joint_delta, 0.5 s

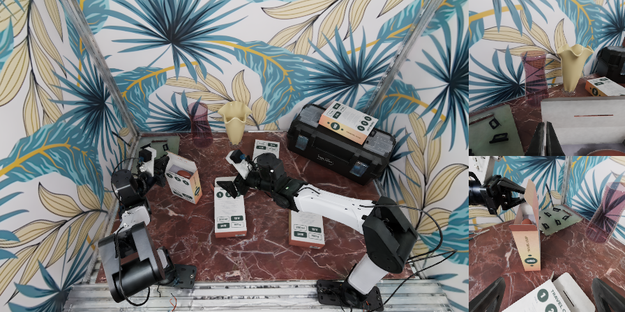R joints 50 98 66 14 -16 -7, 297 125 220, 37 87 -34, 92 -39 -2, 90. L joints 32 67 22 42 53 5, 337 356 216, 93 -35 -7, -35 -94 -2, 2. Camera -135 55 883, 61 6 -79, 10 -100 0

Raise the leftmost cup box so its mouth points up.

R502507512499497500501 L498498495495506496498
